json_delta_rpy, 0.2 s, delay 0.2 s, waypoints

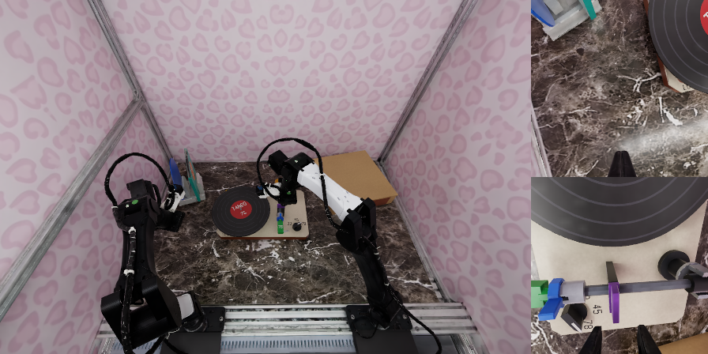R 382 -8 152, 13 10 -99, 99 -1 13, 27. L 273 374 192, 40 -11 -91, -26 -97 1, 0. Camera -115 61 888, 65 0 -76, -1 -100 -1

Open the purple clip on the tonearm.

{"right": {"position": {"x": -0.1, "y": -0.7, "z": -10.2}, "rotation": {"roll": 0.5, "pitch": -0.6, "yaw": -0.2}}, "left": {"position": {"x": -0.5, "y": 0.1, "z": 0.1}, "rotation": {"roll": 0.1, "pitch": 0.1, "yaw": 0.0}}}
